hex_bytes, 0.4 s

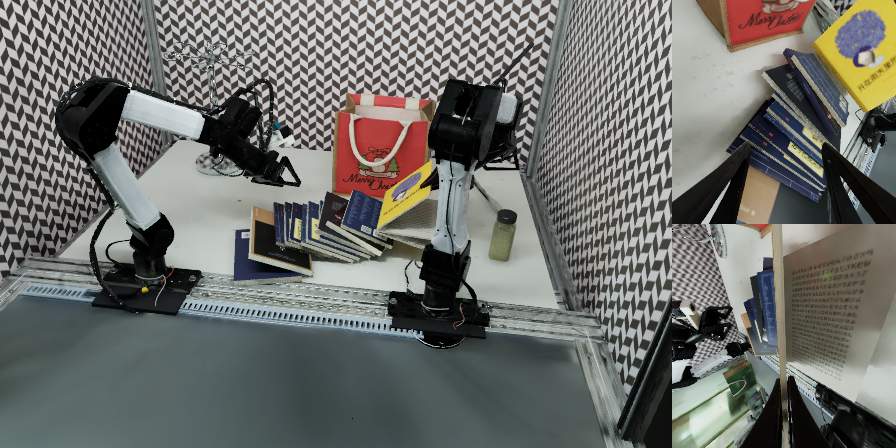R 206 562 1087, -72 67 17, 65 74 -17, 4. L -108 598 1168, 72 66 23, 58 -38 -72, 70. Camera 733, 1 52 85, 100 -1 0

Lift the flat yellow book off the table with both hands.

85C83590482274A6FCFFF61F6796496A98E29C318F
